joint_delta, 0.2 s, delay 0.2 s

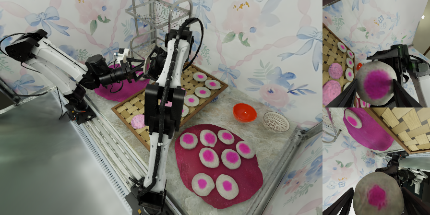R joints 35 124 132 -78 -53 90, 302 72 259, -29 77 -57, -77 -54 -33, 92. L joints -46 69 20 59 -19 -63, 291 84 260, 88 -44 16, -31 -28 91, 67. Camera -20 -375 672, 41 46 -79, 74 -67 0

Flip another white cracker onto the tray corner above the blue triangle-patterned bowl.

R501500500500499500462 L500500500500499500487
